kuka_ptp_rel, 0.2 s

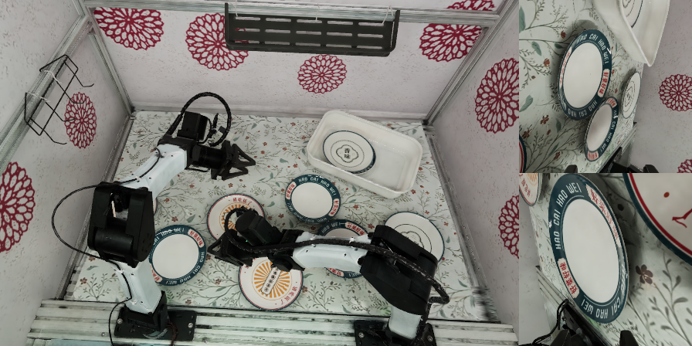R joints 63 109 61 8 -17 78, 174 164 77, 7 80 -60, -6 -59 -80, 27. L joints -9 106 79 -33 55 -37, 390 95 171, 14 -86 -48, 9 -47 87, 38. Camera -117 49 900, 56 1 -83, 5 -100 2

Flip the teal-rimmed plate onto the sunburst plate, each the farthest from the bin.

R: PTP_REL {A1 0.79, A2 5.09, A3 1.96, A4 2.92, A5 1.51, A6 1.19}
R: GRIP(28.2)
L: GRIP(38.5)
